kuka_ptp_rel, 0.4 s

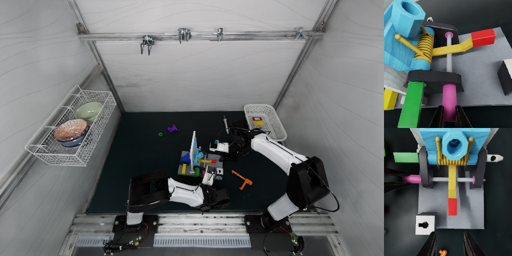R joints 24 91 68 -52 -25 -56, 280 -110 131, 6 48 -88, 99 -13 0, 28. L joints -80 109 58 -24 -57 -54, 203 -16 60, 86 1 -52, -14 -96 -26, 15. Camera -134 37 862, 65 1 -76, 0 -100 -1

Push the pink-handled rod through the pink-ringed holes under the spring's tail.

R: PTP_REL {A1 -0.05, A2 -0.07, A3 -0.12, A4 0.09, A5 -0.02, A6 -0.04}
R: GRIP(29.0)
L: PTP_REL {A1 0.03, A2 0.00, A3 -0.01, A4 0.06, A5 0.01, A6 0.06}
L: GRIP(0.0)
